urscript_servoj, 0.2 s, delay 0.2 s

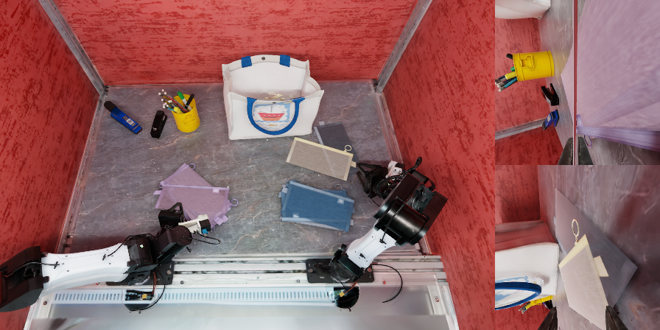R joints -43 98 32 14 -60 42, 324 -414 51, 81 41 -42, -36 -20 -91, 39. L joints -69 42 3 -6 -55 50, 193 194 67, 91 -7 -40, -40 2 -92, 4. Camera -142 -30 982, 47 0 -88, -1 -100 -1
servoj([-0.7518, 1.7182, 0.5633, 0.2454, -1.0511, 0.7365]) # right
rq_move(152) # right
servoj([-1.1966, 0.7345, 0.0586, -0.0989, -0.9646, 0.8735]) # left
rq_move(243) # left

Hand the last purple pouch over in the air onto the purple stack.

servoj([-0.7591, 1.7316, 0.5559, 0.2596, -1.0656, 0.7407]) # right
rq_move(149) # right
servoj([-1.1741, 0.7686, 0.0777, -0.1503, -0.9150, 0.8224]) # left
rq_move(178) # left
